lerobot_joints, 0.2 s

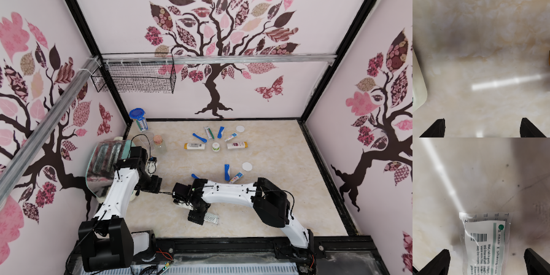R joints 70 127 99 -62 0 -1, 143 98 23, 1 1 -100, 95 -32 1, 71. L joints 5 73 55 -64 3 14, 228 317 108, 14 -2 -99, -17 -99 0, 71. Camera -127 63 881, 64 0 -77, -1 -100 -1
{"right_j1.pos": 70.5, "right_j2.pos": 126.8, "right_j3.pos": 99.4, "right_j4.pos": -62.0, "right_j5.pos": 0.4, "right_j6.pos": -1.2, "right_grip.pos": 77, "left_j1.pos": 5.4, "left_j2.pos": 73.4, "left_j3.pos": 54.7, "left_j4.pos": -63.6, "left_j5.pos": 2.6, "left_j6.pos": 14.5, "left_grip.pos": 77}

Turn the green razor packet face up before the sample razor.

{"right_j1.pos": 70.5, "right_j2.pos": 127.7, "right_j3.pos": 97.6, "right_j4.pos": -60.3, "right_j5.pos": 0.4, "right_j6.pos": -1.6, "right_grip.pos": 78, "left_j1.pos": 5.4, "left_j2.pos": 73.4, "left_j3.pos": 54.7, "left_j4.pos": -63.6, "left_j5.pos": 2.6, "left_j6.pos": 14.5, "left_grip.pos": 79}
